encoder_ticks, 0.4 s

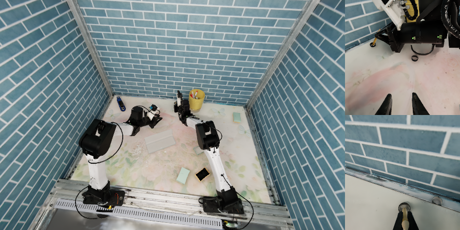R joints 21 155 116 25 0 0, 674 -49 57, 91 33 -26, 35 -94 1, 6. L joints -18 115 61 30 29 11, 475 66 103, 61 -70 -36, -75 -66 2, 26. Camera -122 -42 861, 64 2 -77, 5 -100 2
2281,3816,3368,2331,2053,2046,6,1847,3362,2743,2391,2379,2176,26

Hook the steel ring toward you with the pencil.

2297,3738,3345,2110,2046,2041,0,1847,3362,2743,2391,2379,2176,26
